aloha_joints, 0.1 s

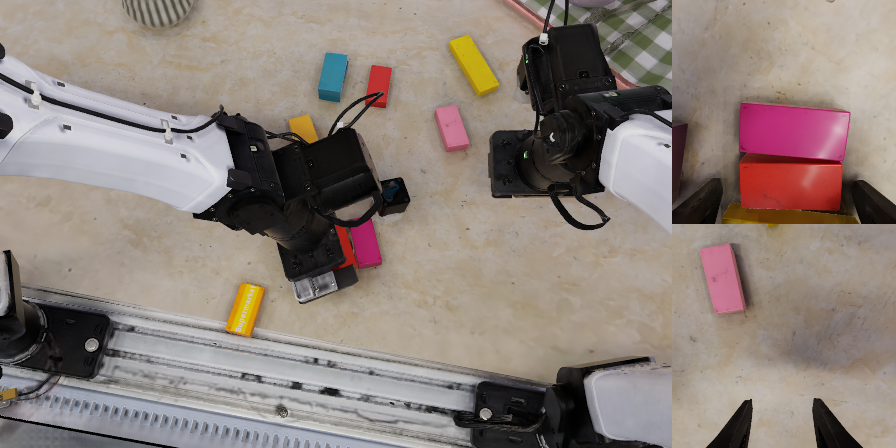R joints 20 77 44 -38 2 8, 268 -222 71, 33 6 -94, 19 -98 1, 42. L joints -64 102 55 -24 -1 0, 162 -18 15, 15 -28 -95, -90 -44 -2, 89. Camera -111 -66 717, 40 6 -92, 17 -99 1
[-1.111, 1.789, 0.956, -0.427, -0.012, -0.006, 0.99, 0.354, 1.353, 0.761, -0.663, 0.043, 0.133, 0.47]

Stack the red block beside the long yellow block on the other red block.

[-1.107, 1.797, 0.975, -0.415, 0.003, 0.002, 1.00, 0.356, 1.351, 0.764, -0.668, 0.035, 0.130, 0.47]
